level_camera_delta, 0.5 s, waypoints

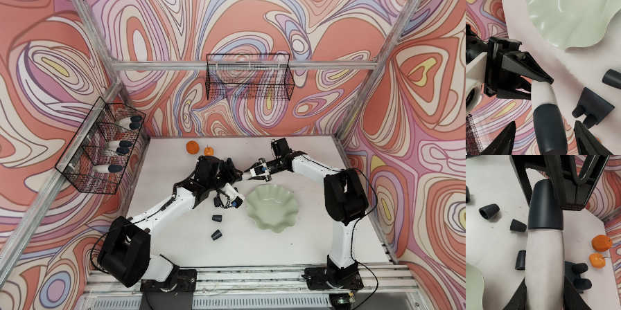R 63 752 497, -90 44 -8, -30 -48 83, 32. L 9 708 458, 64 56 53, -57 80 -16, 62. Camera 896, 0 78 63, 100 1 0

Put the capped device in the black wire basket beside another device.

R500500500500500500468 L515509507496502500501
